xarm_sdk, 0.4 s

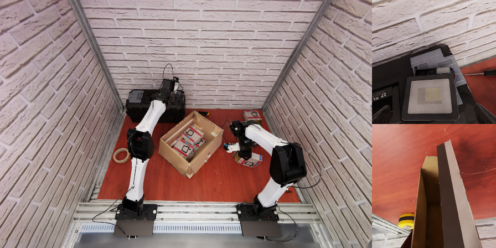R 275 -292 107, -10 -37 -92, 95 -32 2, 37. L 616 142 258, 81 -13 -57, -27 -95 -17, 92. Camera -128 71 893, 63 -1 -78, 0 -100 2
right.set_servo_cartesian([274.8, -292.4, 107.5, 178.5, 22.8, 70.9])
right.set_gripper_position(342)
left.set_servo_cartesian([616.2, 142.1, 258.3, -163.0, -53.6, -29.5])
left.set_gripper_position(843)

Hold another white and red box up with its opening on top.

right.set_servo_cartesian([265.5, -298.3, 84.0, 180.2, 25.5, 75.2])
right.set_gripper_position(321)
left.set_servo_cartesian([616.1, 142.1, 258.5, -163.0, -53.6, -29.5])
left.set_gripper_position(850)
